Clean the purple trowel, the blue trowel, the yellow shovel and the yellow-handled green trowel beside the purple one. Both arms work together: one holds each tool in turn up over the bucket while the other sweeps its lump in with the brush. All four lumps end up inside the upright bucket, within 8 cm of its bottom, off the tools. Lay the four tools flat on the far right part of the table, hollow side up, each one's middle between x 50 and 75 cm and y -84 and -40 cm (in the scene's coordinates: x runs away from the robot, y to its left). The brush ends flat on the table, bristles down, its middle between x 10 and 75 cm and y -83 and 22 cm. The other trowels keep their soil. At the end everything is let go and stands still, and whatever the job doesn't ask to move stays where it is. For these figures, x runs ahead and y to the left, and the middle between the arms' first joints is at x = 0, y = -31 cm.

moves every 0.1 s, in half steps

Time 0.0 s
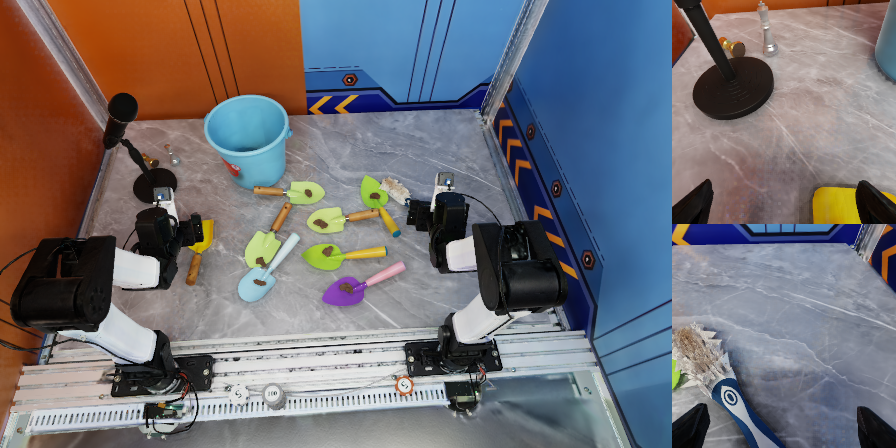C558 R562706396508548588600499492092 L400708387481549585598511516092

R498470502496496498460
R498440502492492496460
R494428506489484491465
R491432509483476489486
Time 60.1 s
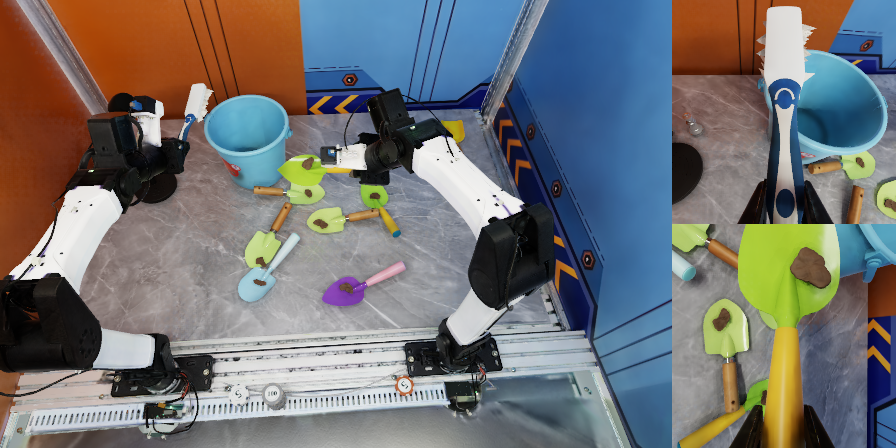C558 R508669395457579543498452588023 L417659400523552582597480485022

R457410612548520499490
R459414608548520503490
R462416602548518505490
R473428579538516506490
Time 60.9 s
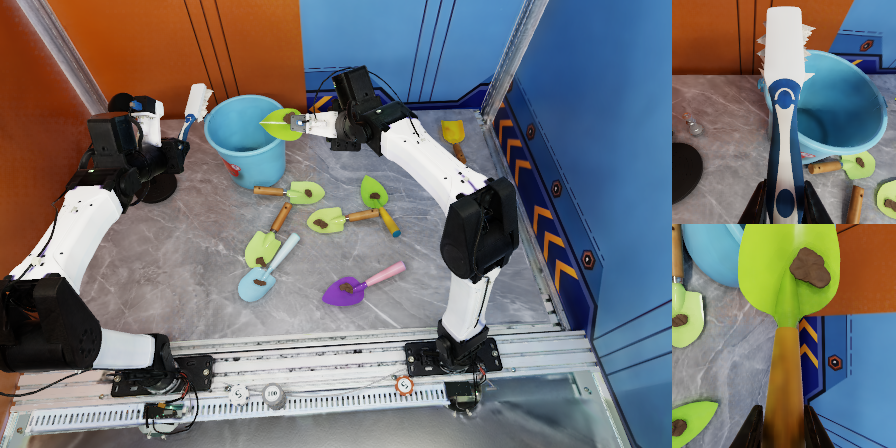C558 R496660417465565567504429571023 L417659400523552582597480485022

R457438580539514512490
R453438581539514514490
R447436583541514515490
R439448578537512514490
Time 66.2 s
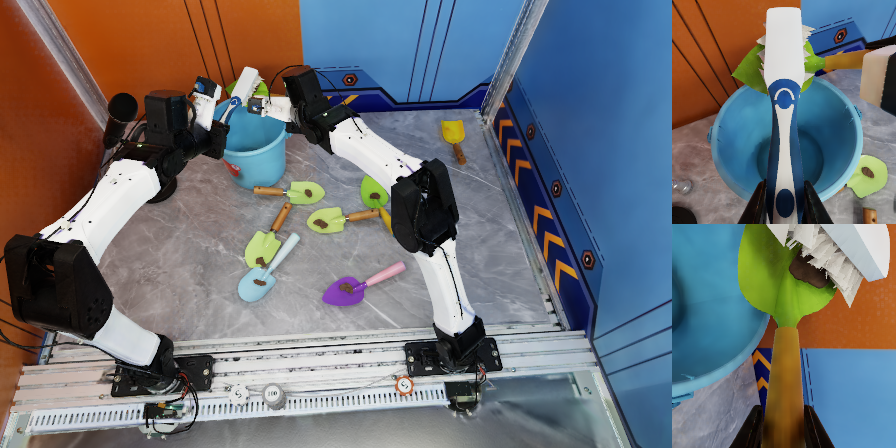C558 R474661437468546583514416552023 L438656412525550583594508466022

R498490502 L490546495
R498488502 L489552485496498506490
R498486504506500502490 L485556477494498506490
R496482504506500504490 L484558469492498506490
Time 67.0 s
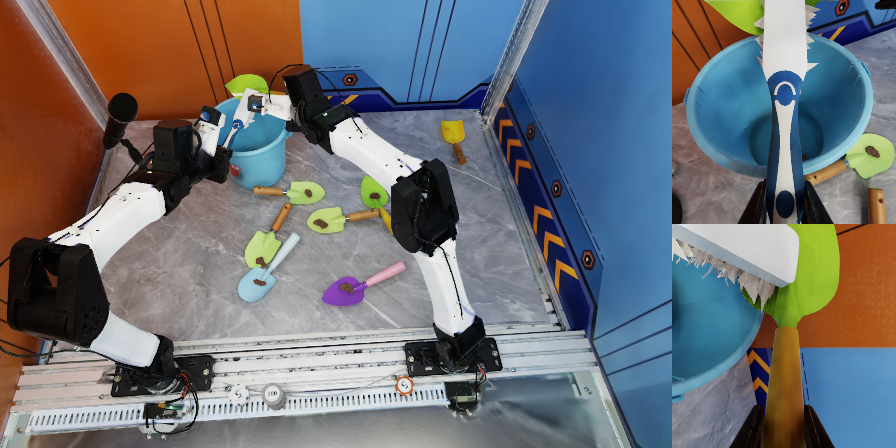C558 R474659438469543584515414550023 L437671406525553581594508466022

L472510458
R500502496 L460490460504494498490
R500504496 L450470465504492492490
R502506496 L441444480501486480490
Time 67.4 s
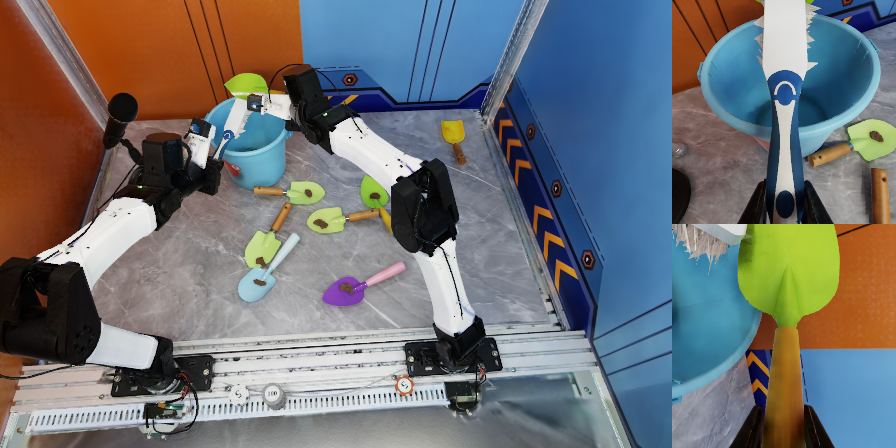C558 R473659438468543585515414549023 L431671400523552582595507469022

R502506496 L436434490496480470490
R502506496 L436432498490476459490
R502504496 L438420502489476455490
R502502498 L460436498492484465490
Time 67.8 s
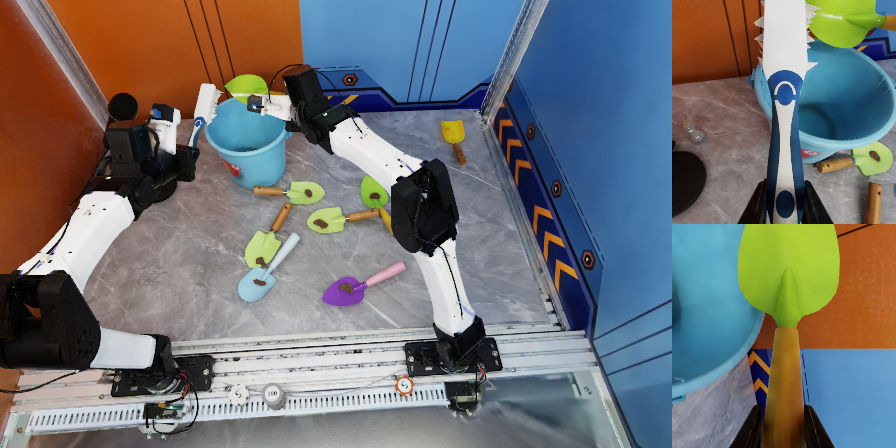C558 R474660438468544584515415550023 L420662401521551584598490482022

L484460493495492478490
L503488488495498488490
L505494488494500494490
L502490492
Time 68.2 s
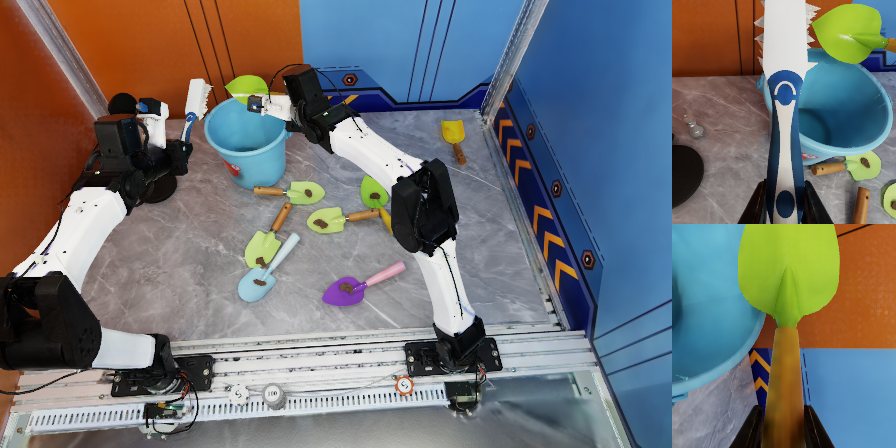C558 R474660437468544584514415551023 L418661401522552583597483485022

L500486494
L500484496
L500480498
L500482500
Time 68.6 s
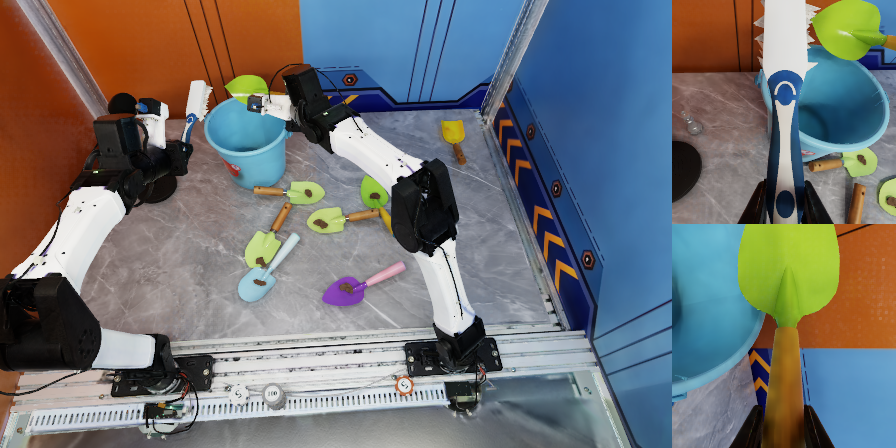C558 R474660437468544584514415551023 L419660400523553582597482485022

L500488500
L500496502
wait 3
R526488494
R553476487
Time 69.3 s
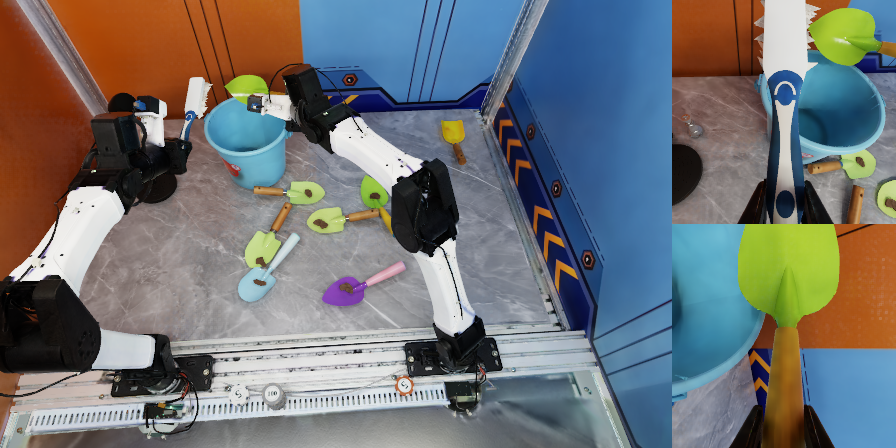C558 R474659437468545584514415551023 L419659400523552583597482484022

R569466478500500500490
R591468487496508506490 L506502500507496490490
R596482496491512509490 L512504499511492483490
R574510498488512507490 L512506497511490481490
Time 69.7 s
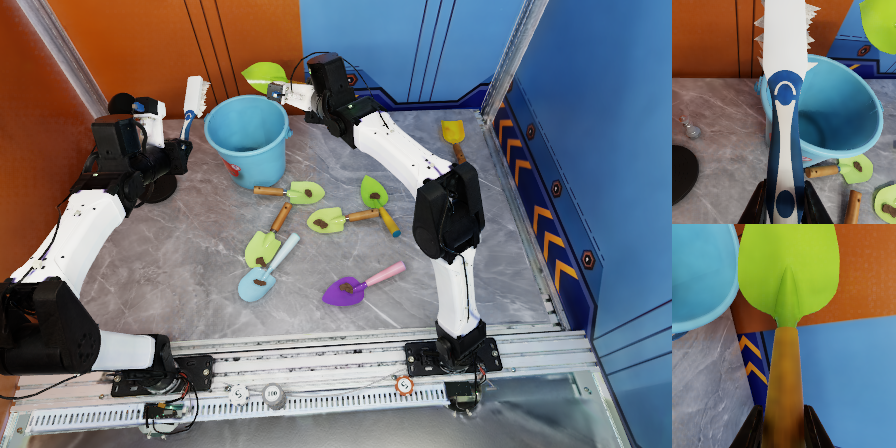C558 R487650436470542585520415549023 L419659400523549584597479486022

R572542500477514509490 L508504496507494486490
R572560502471518512490 L502496502506494492490
R562560500473516512490 L498496502504496496490
R572558502473522516490
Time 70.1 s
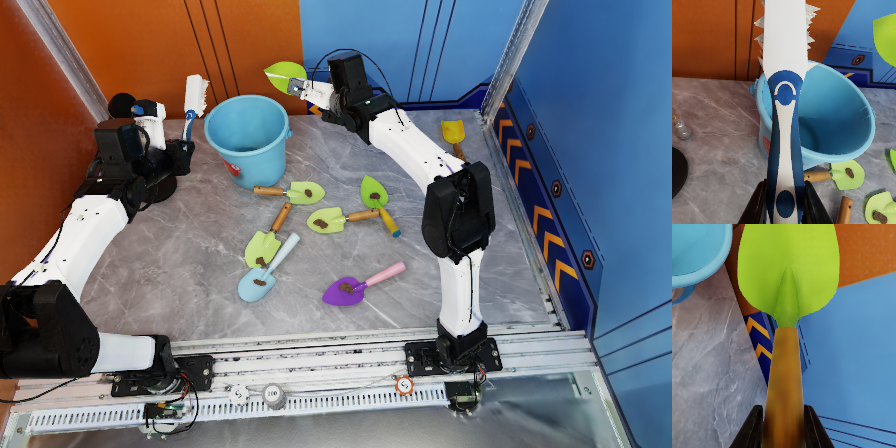C558 R498655437474549584529421555023 L420659400524546586596475487022

R574554502473524520490 L498504498
R562548500477522519490 L498506498
R570552502477524519490 L498506498
R572558500475526521490 L498504500
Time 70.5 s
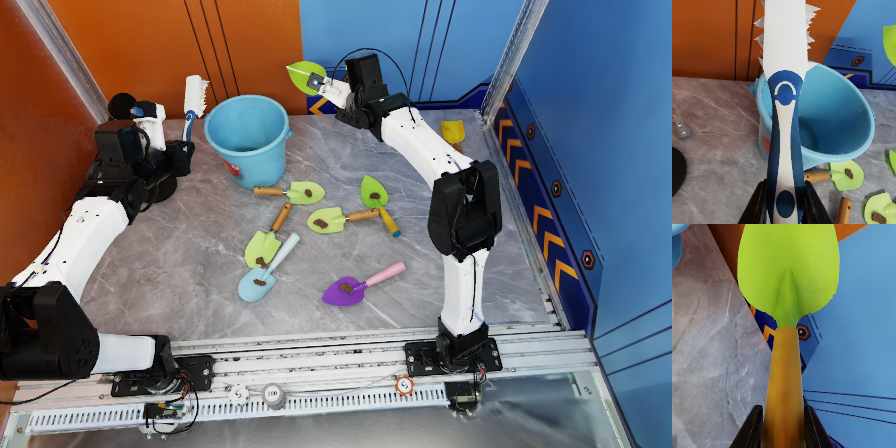C558 R508659439480554582543430557023 L420659400524545586596474487022

R562554498477522519490 L500502500
R568558498475524521490
R572562496475526523490
R560558494477522519490
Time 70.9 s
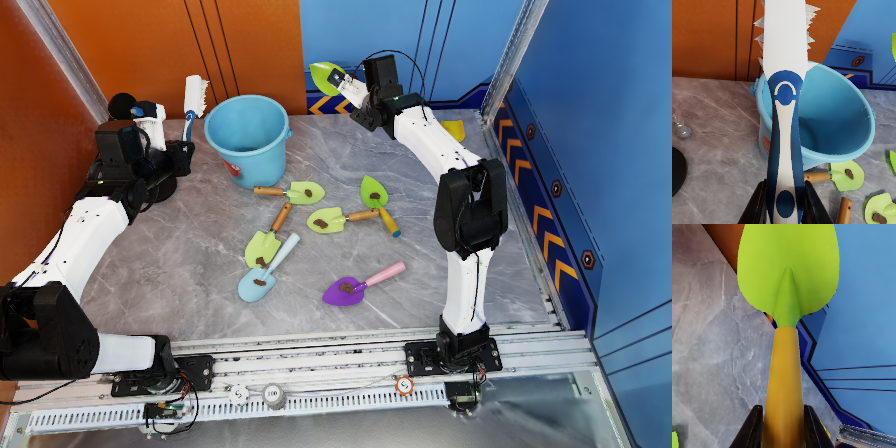C558 R518665441484559579557440556023 L420659400524545586596474487022

R566564494475526521490
R569566492475528521490
R559564492477524519490
R565574492475526521490
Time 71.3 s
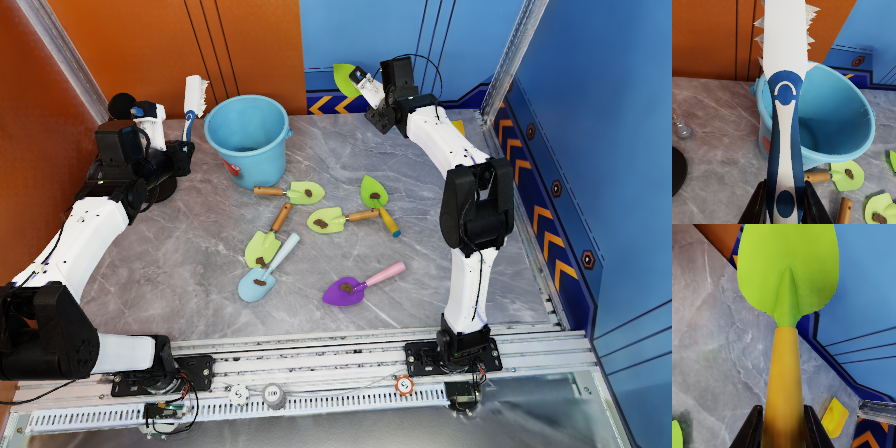C558 R528669441489563577569450552023 L420659400524545586596474487022

R569580492473528522490
R557576491475524519490
R563586490473526518490
R565600490471526520490
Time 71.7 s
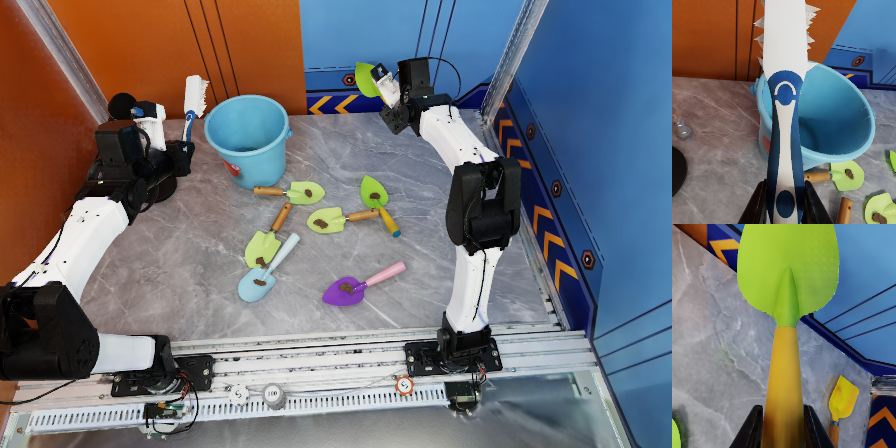C558 R538672442492566574580460544023 L420659400524545586596474487022

R555600487471522518490
R561610488469526520490
R563618488467528522490
R551614487469524520490
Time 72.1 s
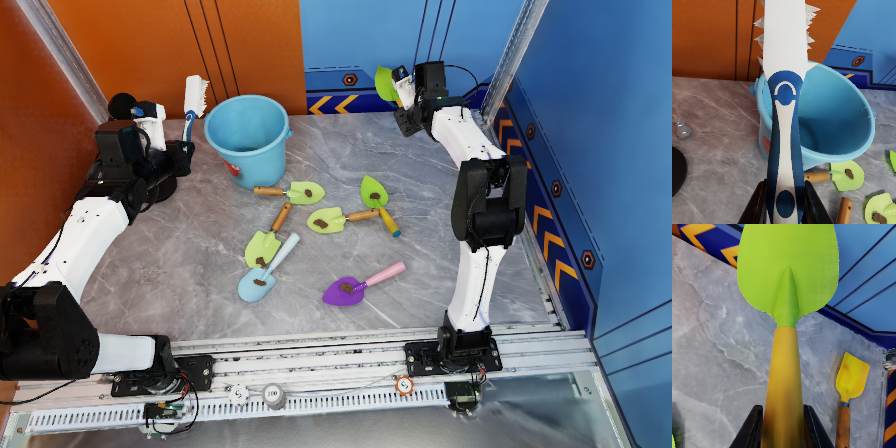C558 R548678442494570571589471535023 L420659400524545586596474487022

R559620484469526520490
R561620482469528522490
R551610481471524520490
R555614483471526520490
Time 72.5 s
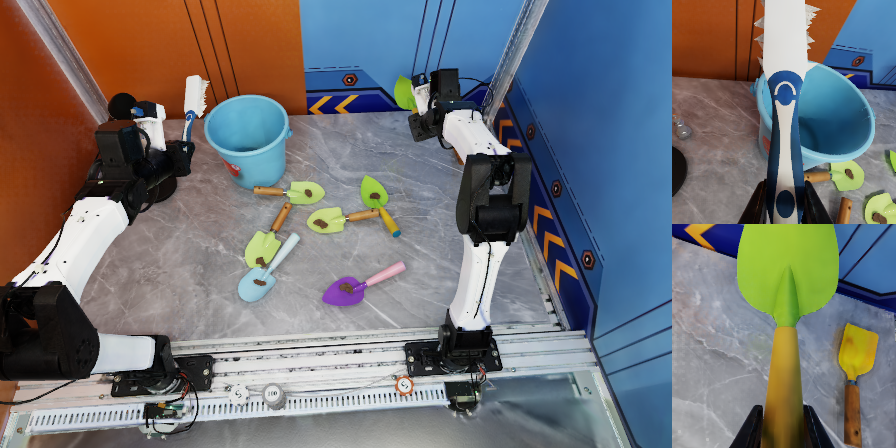C558 R557686442497575566595482525023 L420659400524545586596474487022

R555620479469528522490
R545612479471524518490
R543620479473522518490
R539618478475520517490
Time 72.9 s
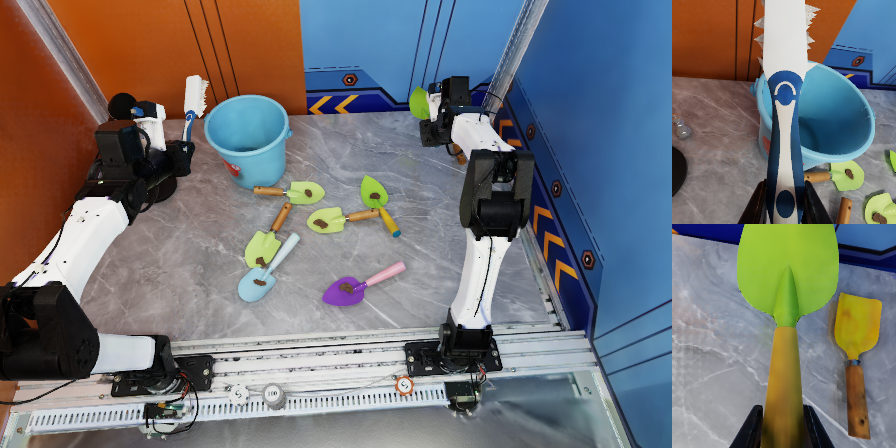C558 R565694442498579561599492513023 L420659400524545586596474487022

R527606480477514515490
R519606485481512511490
R513602487483508509490
R509600489486506507490
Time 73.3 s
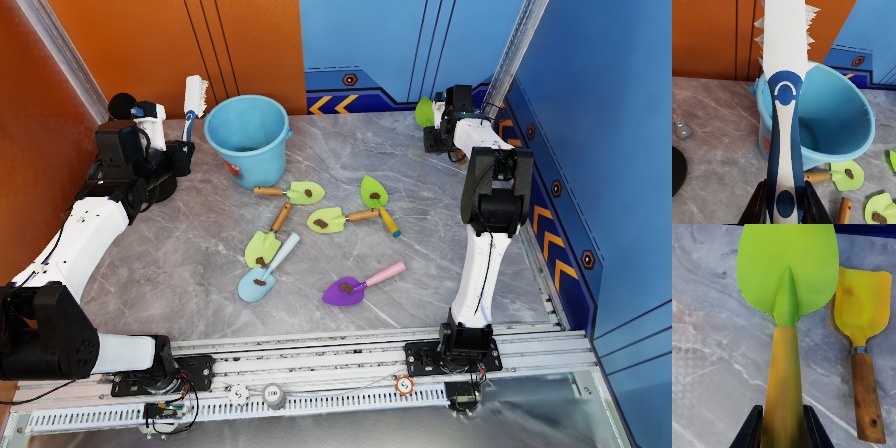C558 R568702442498581558600497508023 L420659400524545586596474487022

R507590486486504505490
R507586486486502503490
R505580486488502503490
R505578486488500503490
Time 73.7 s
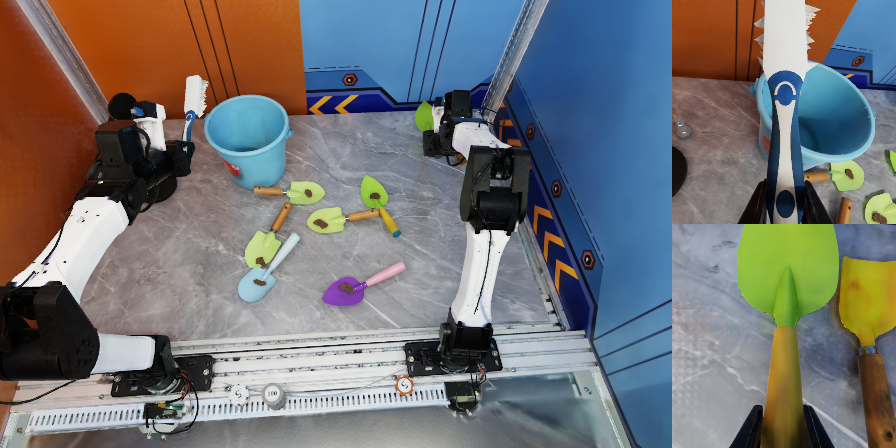C558 R568706442498581558600498506023 L420659400524545586596474487022

R505580484488500501490
R503582482488500501490
R505582480486500501490
R503582480486500501490
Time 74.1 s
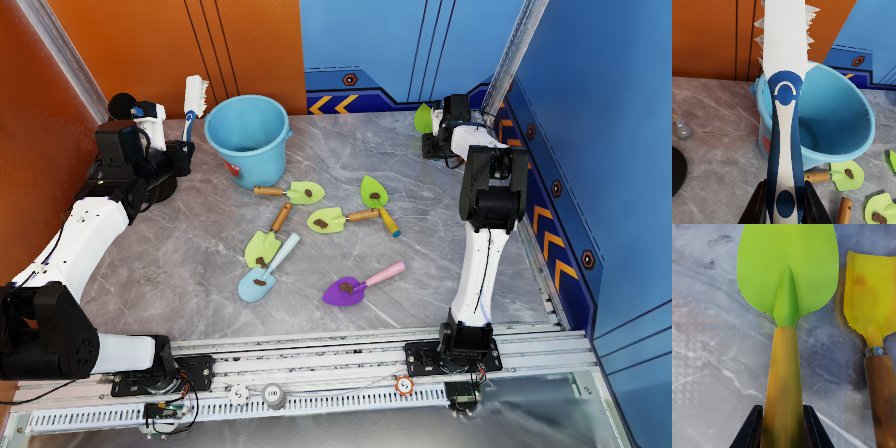C558 R568709443498581558600498507023 L420659400524545586596474487022

R505574482486500501490
R503568480488500501490
R503564478486500501490
R503562478486500501490
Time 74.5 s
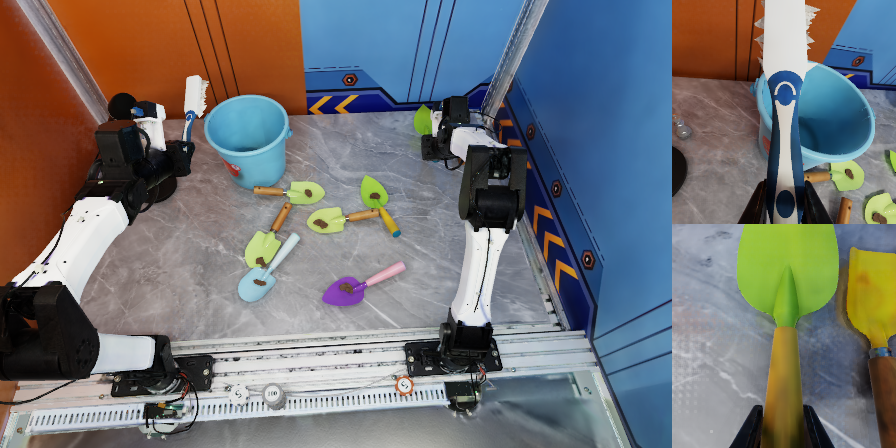C558 R568710443498581558600498507023 L420659400524545586596474487022

R503562478486500501490
R503562478486500501490
R503558478488500501490
R503540484490500501490
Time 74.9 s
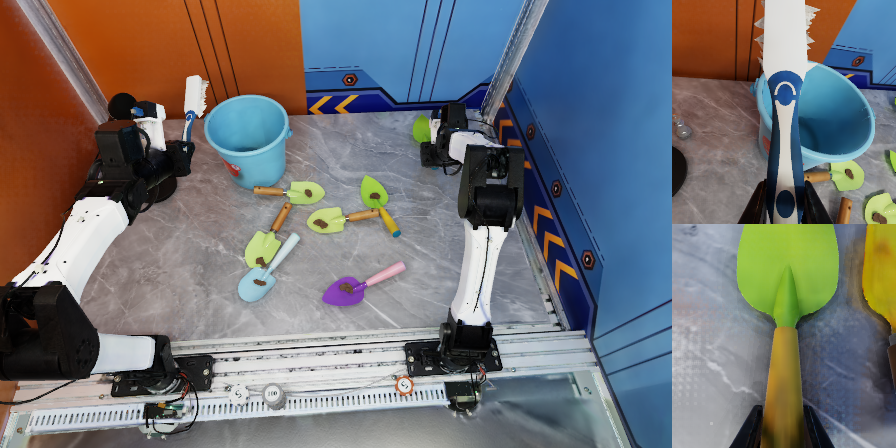C558 R568717441498584554600499506023 L420659400524545586596474487022

R502514494
hold
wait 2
R500498500500500500514
R500498500500500500513
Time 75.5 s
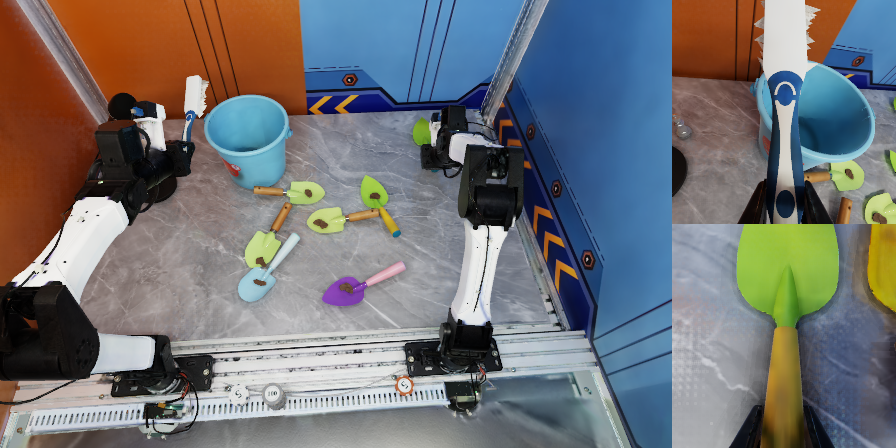C558 R569718440497584553600499506028 L420659400524545586596474487022

R500498500500500500511
hold
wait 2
R501460490
R501424480
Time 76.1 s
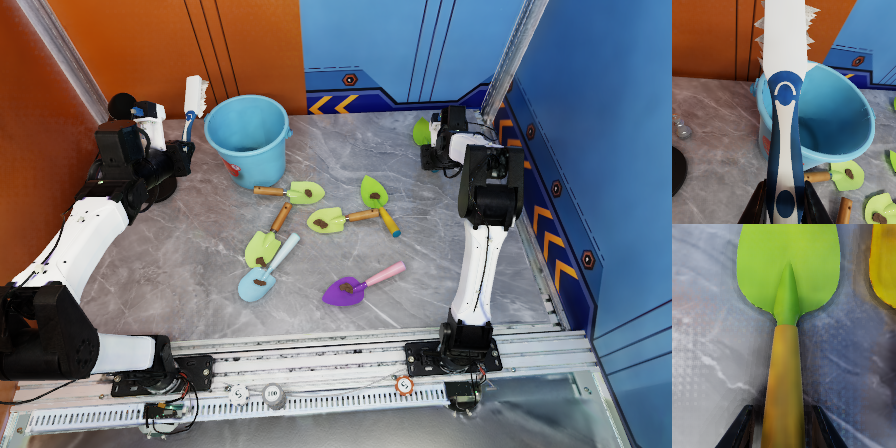C558 R568719439497585552600500506034 L420659400524545586596474487022

R490400473500492498500
R479372475502486496500
R461374478504474494500
R446394471500464492500
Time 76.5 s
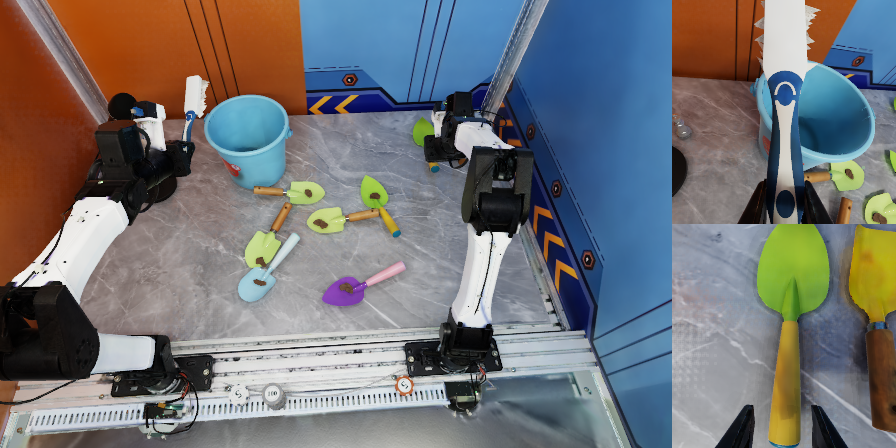C558 R567705437496586551599498511034 L420659400524545586596474487022

R428430460494454492500
R413450453491446489500
R411456453491442489500
R413450455493440490500
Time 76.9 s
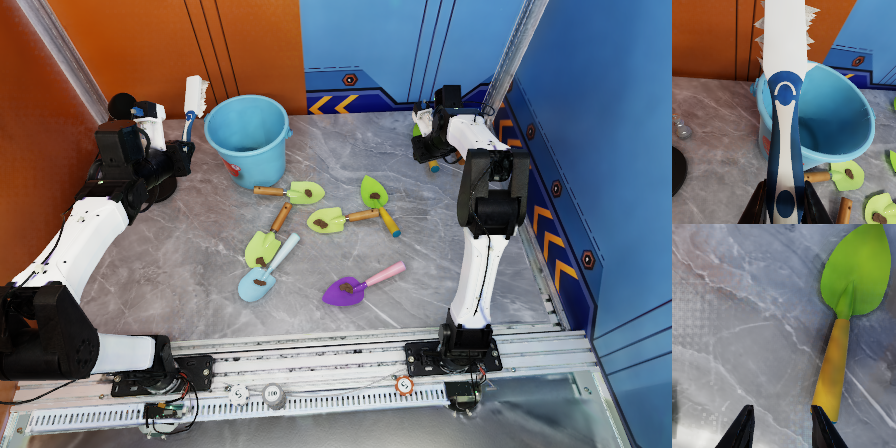C558 R556702431488589544594496535034 L420659400524545586596474487022

R415446455497440490500
R417446453498440492500
R415452449496440492500
R415454449496440492500
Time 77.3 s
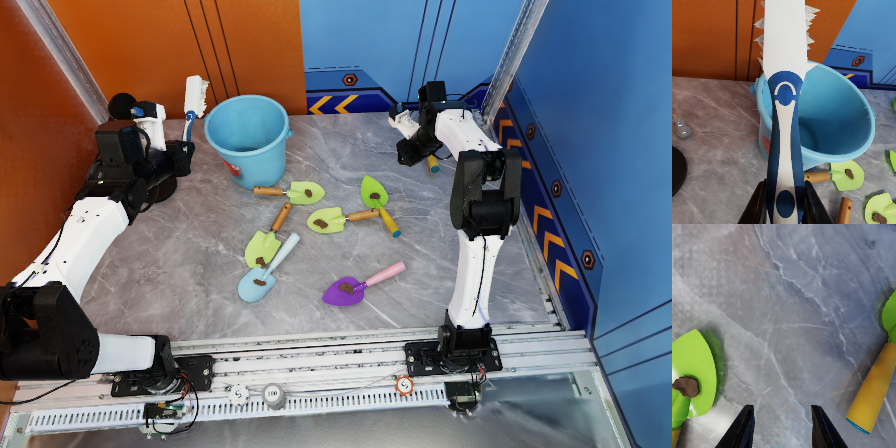C558 R545699426480591535580495559034 L420659400524545586596474487022

R417456449498438494500
R417462445498438494500
R419470441496438496500
R419470441496440496500
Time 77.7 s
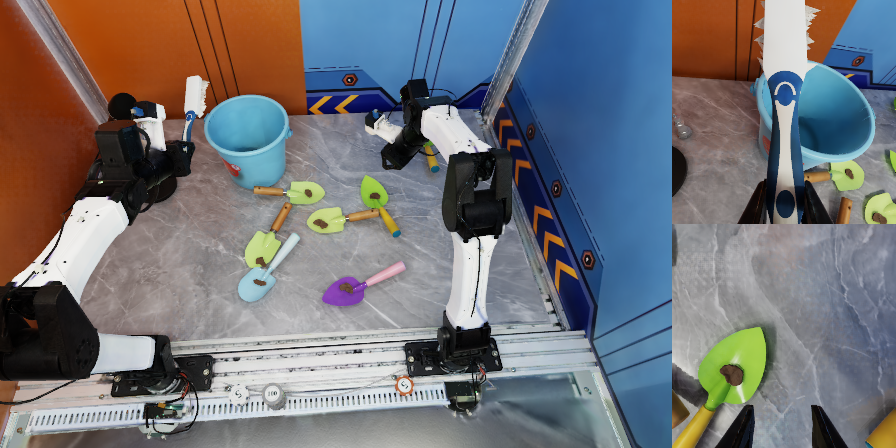C558 R533697420474593527560494579034 L420659400524545586596474487022

R419472441496438498500
R420478439496438498500
R422488435494438498500
R424496433492440498500
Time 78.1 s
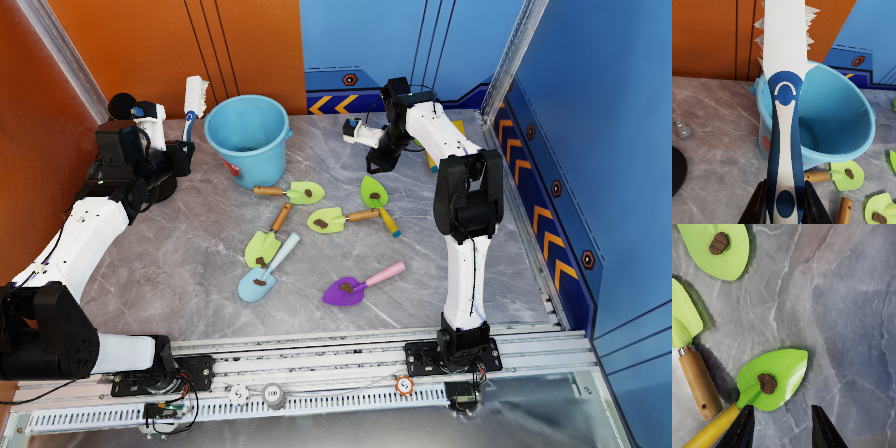C558 R522693414469593519535493593034 L420659400524545586596474487022

R424502431490440497500
R426506431490440497500
R426512429488438499500
R428514428488438499500
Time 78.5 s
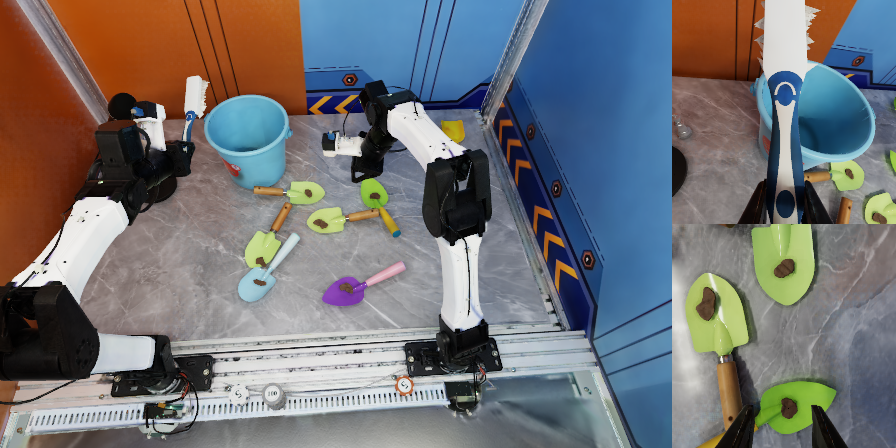C558 R510693407466594508508494600034 L420659400524546586596474487022

R430512428488438499500
R432512424488440499500
R433510422488440501500
R435512420488440501500
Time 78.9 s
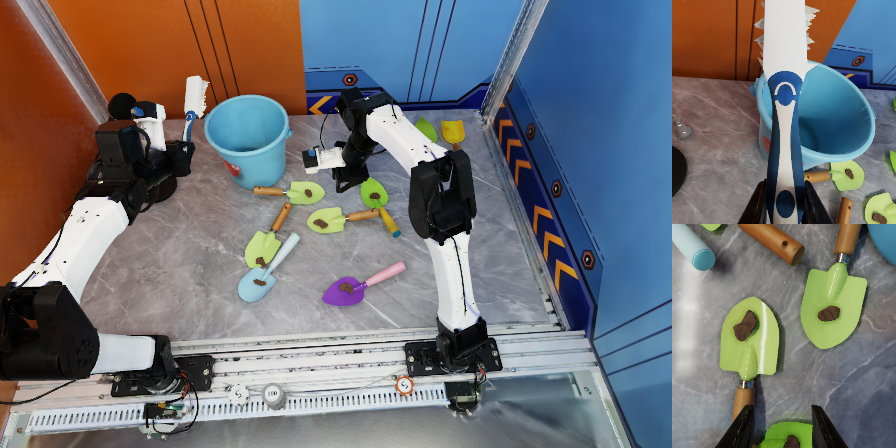C558 R499695400466594497479496598034 L420659400524546586596474487022

R437512420488440503500
R437514420486440503500
R439514418486440503500
R441514416486440503500
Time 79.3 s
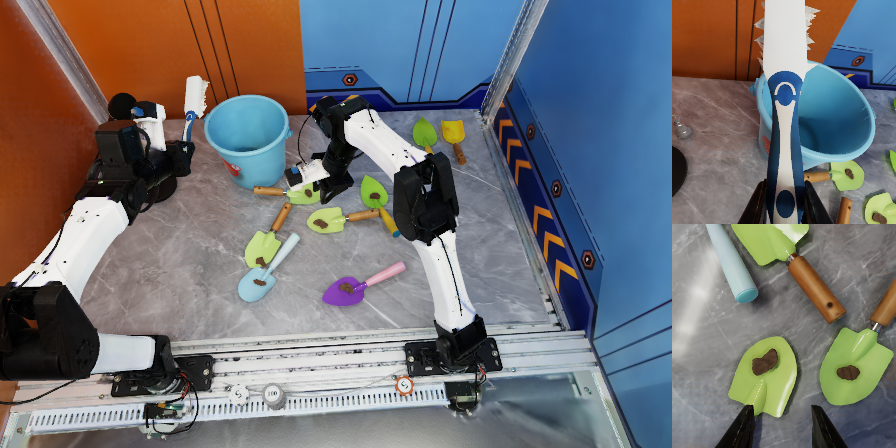C558 R489697392466593486453496588034 L420659400524546586596474487022

R447512415484442503500
R455510421484448501500
R466508430484456501500
R483506443486470499500
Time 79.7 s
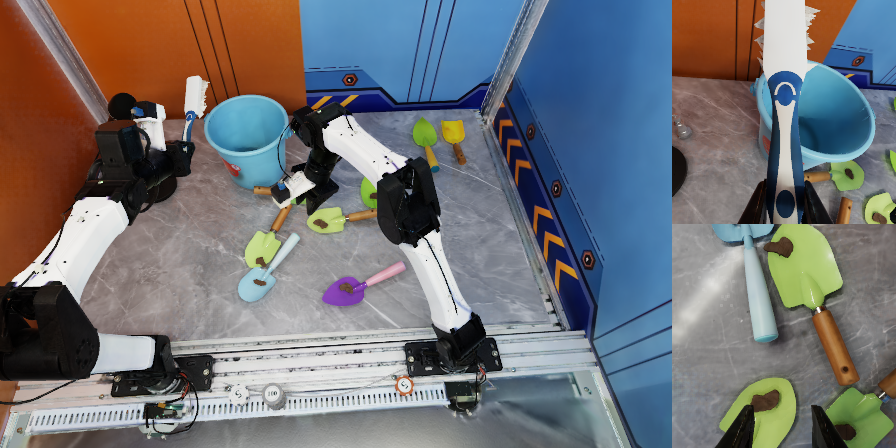C558 R480698385469592477434497575034 L420659400524546586596474487022

R489506447486476499500
R491504451486478499500
R487506451486478499500
R487506451486480497500
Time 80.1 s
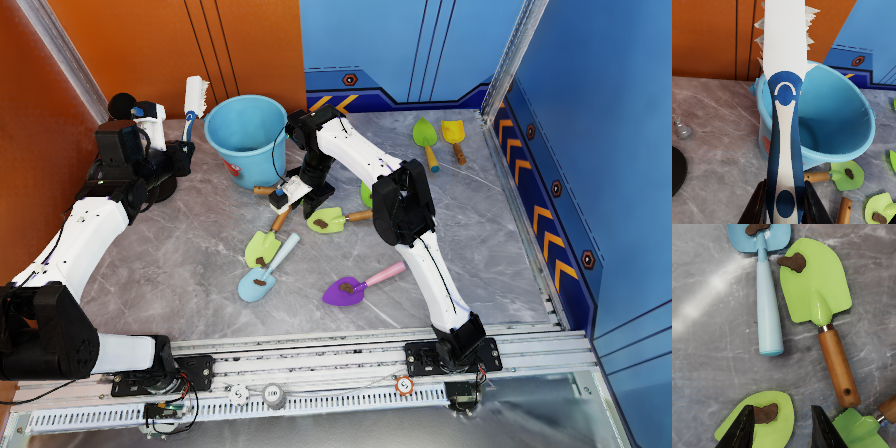C558 R478699382470592473427496568034 L420659400524546586596474487022

R489506451486482497500
R491504453486482497500
R493504455486482497500
R495504458486484497500
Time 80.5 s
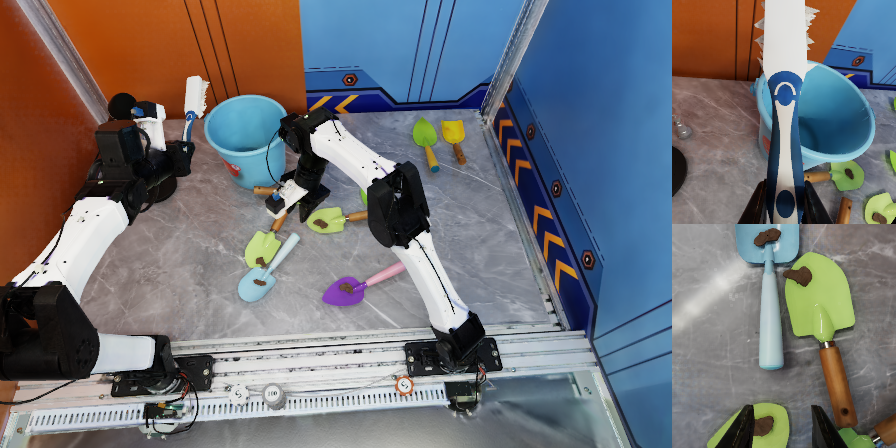C558 R476699380471591471423496563034 L420659400524546586596474487022

R498504460486488495500
R502504462486492495500
R504502466488494495500
R504502468488496495500
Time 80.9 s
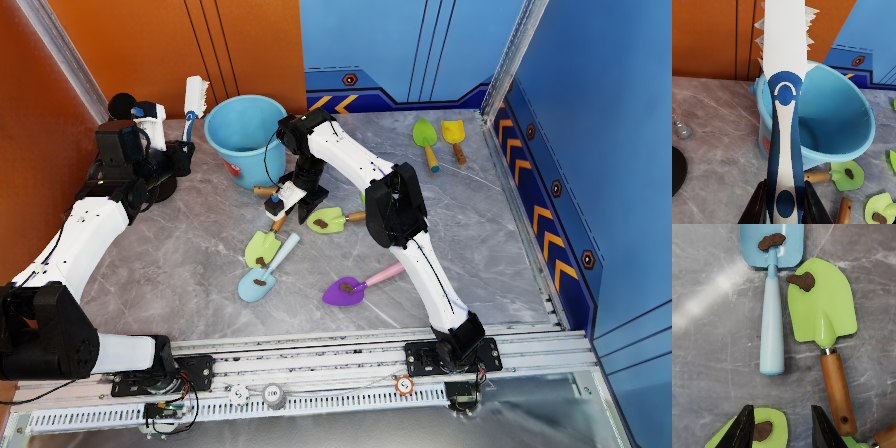C558 R475699379472591470421496561034 L420659400524546586596474487022

R504502468488496495500
R504502468488496495500
R506502470488496495500
R505504478490496495500
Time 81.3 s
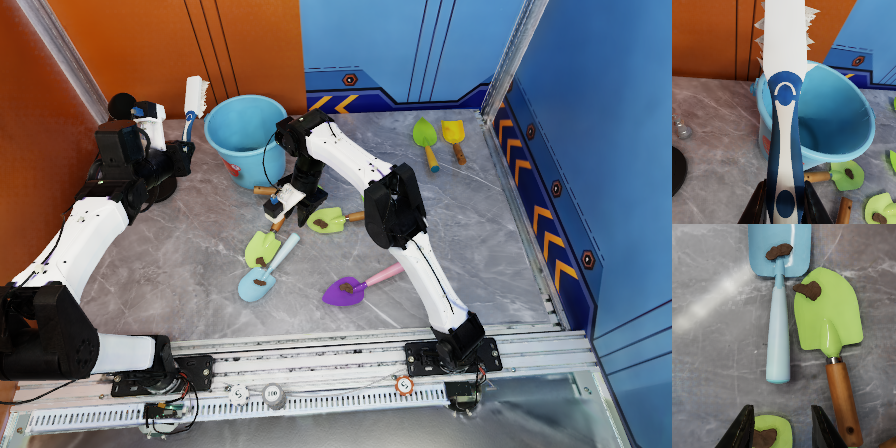C558 R475699376473590466420499560034 L420659400524546586596474487022

R507504486494498498500
R504506494
R502504500
R500498504
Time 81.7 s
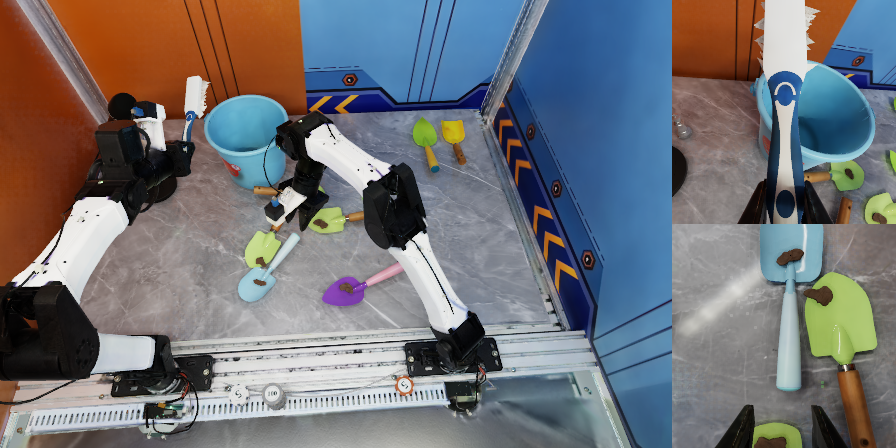C558 R476700375475590463420502560034 L420659400524546586596474487022

R498496504
R498496504
R498496504
R498496504
R498496504
R498496504
R498496504
R500496504
R500496502
R494526496
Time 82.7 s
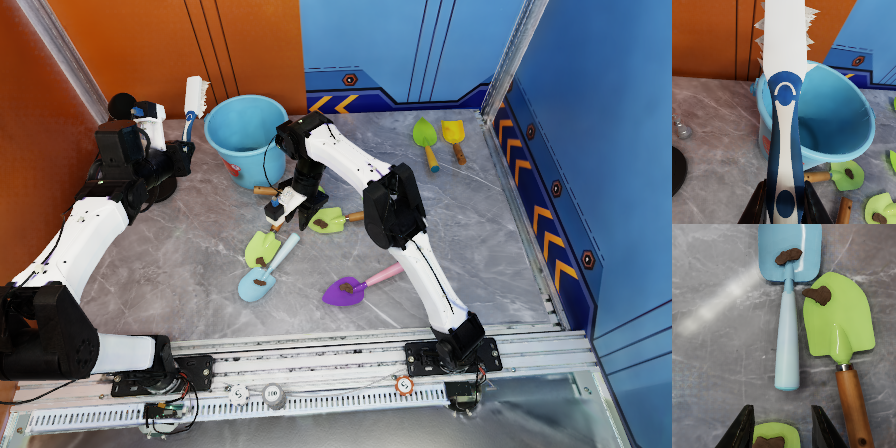C558 R476701375474590464420501560034 L420659400524546586596474487022

R489548489
R487558485
R481542489506500502500
R476528495508500504500
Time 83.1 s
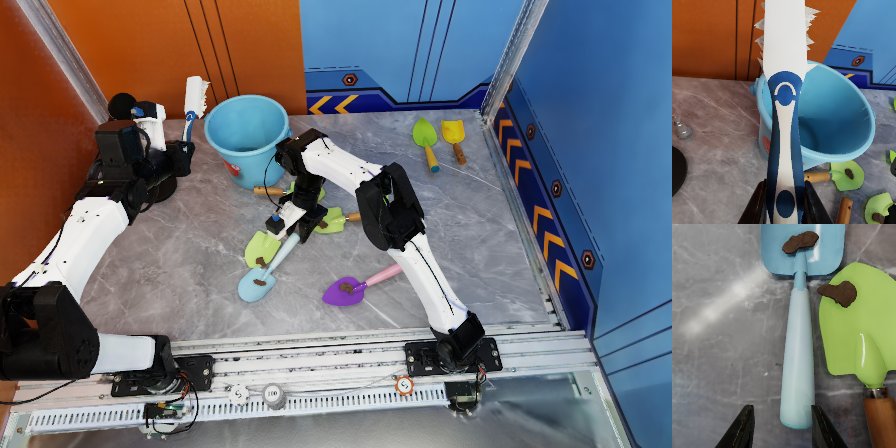C558 R475711372477589461419505558034 L420659400524546586596474487022

R480518497508502506500
R484512499508502504500
R490504499506504504500
R488496501506504504500
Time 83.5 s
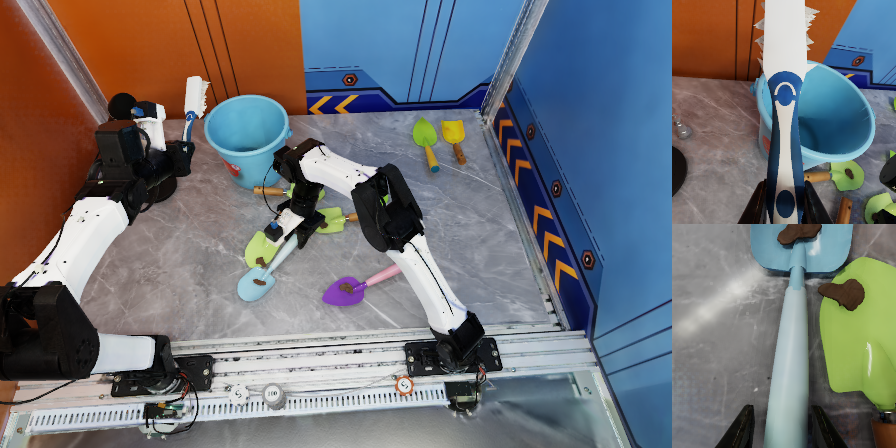C558 R474716371476590462419503558034 L420659400524546586596474487022

R490496497506502502500
R490496495
R490498493
R492498494
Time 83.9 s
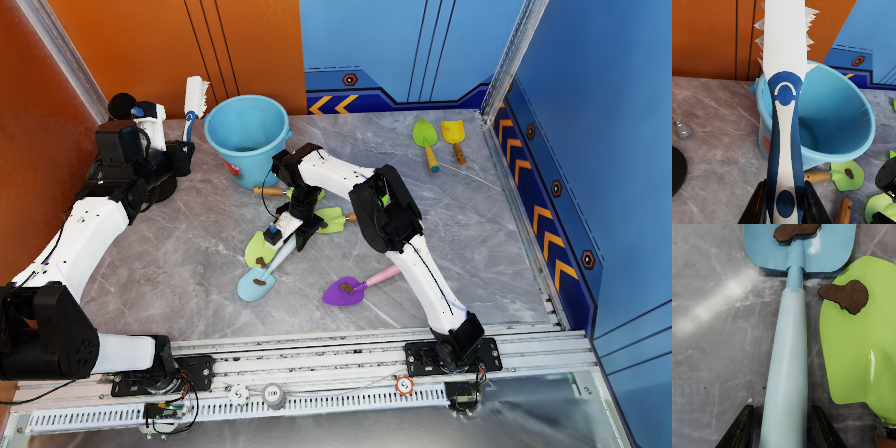C558 R473719370476590463419502558034 L420659400524546586596474487022

R494496498
R496490500
R496486500
R498486500
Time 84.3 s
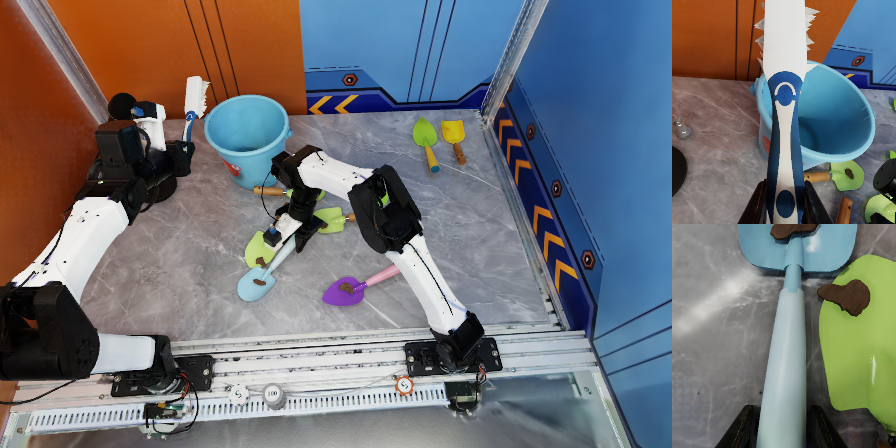C558 R472719370475590463419501558034 L420659400524546586596474487022

R498486498
R498486498
R498486498
R500488500
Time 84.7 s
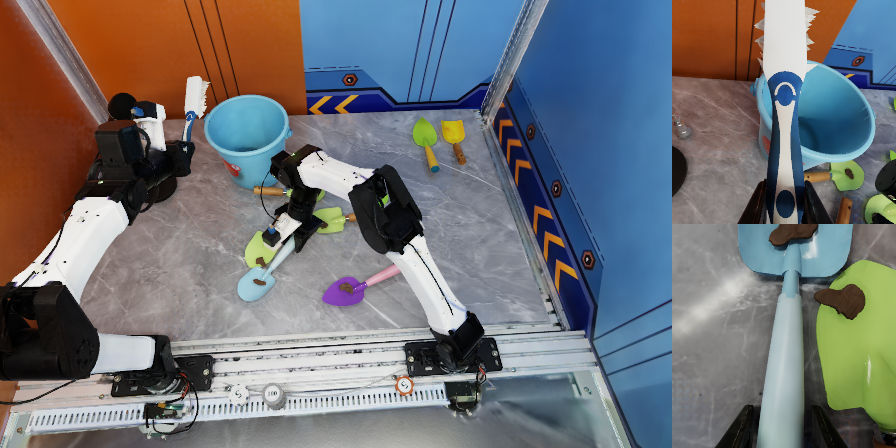C558 R472718370475590464419501559034 L420659400524546586596474487022

R502494502
R502500502
R502504502
R502504502
R502504502
R502504502
R502504502
R502504502
hold
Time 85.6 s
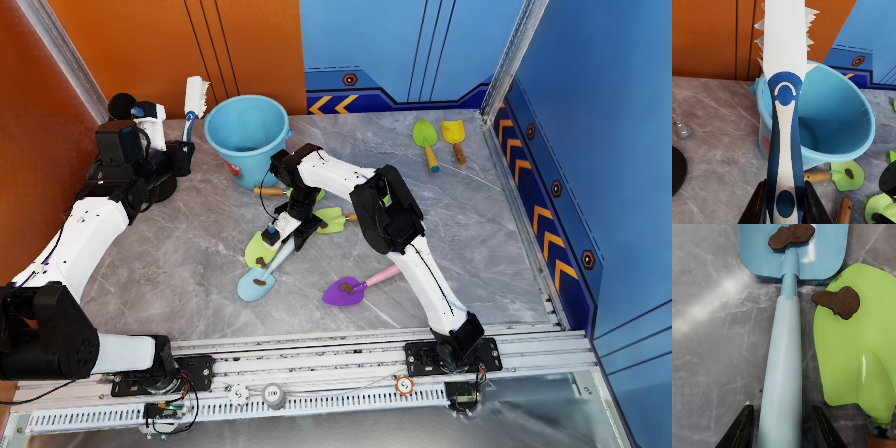C558 R472717370475590465419500559034 L420659400524546586596474487022

hold
R502502500498500500465
R500502500498500500465
R500502500498500500477
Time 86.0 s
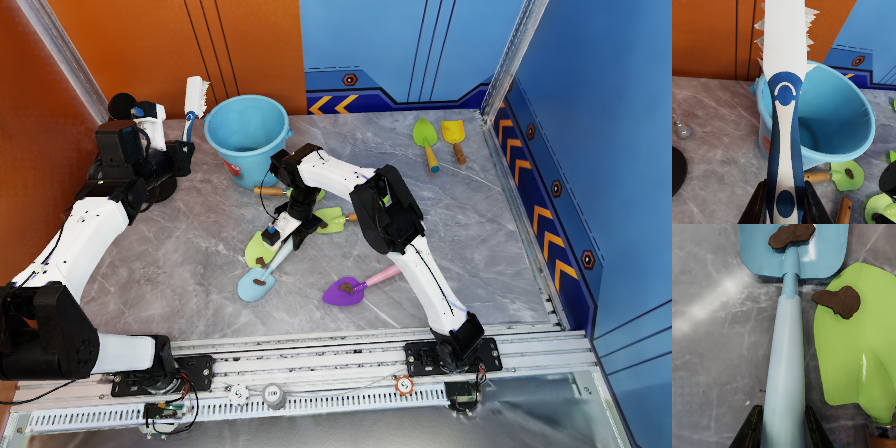C558 R472717370475590465419500559023 L420659400524546586596474487022

R500502498498500500477
R500502498498500500477
R500504498
R500504498
R502472500
R502442500
